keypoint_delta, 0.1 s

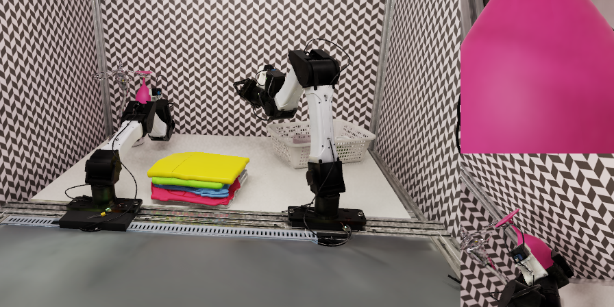R 35 269 1417, -61 -13 78, 57 61 55, 37. L -371 402 1691, -63 -23 74, 75 6 66, 83. Camera 541, 0 34 94, 100 0 0

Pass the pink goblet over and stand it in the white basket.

R489489504501466482498469497 L516484497506502501510494513
